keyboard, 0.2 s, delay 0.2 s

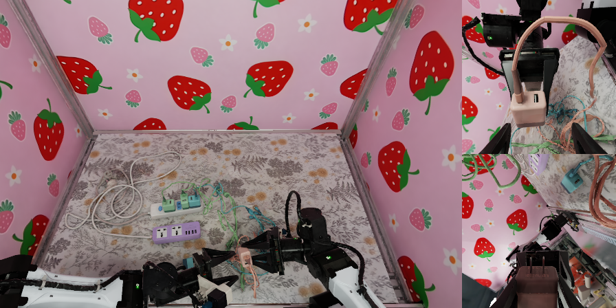R 46 708 259, -97 23 1, 17 74 -66, 39. L 0 703 221, 91 17 37, 12 75 -65, 65. Camera 887, 0 76 65, 100 0 0

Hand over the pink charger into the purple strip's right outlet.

R> x39 L> d6 f1 w2
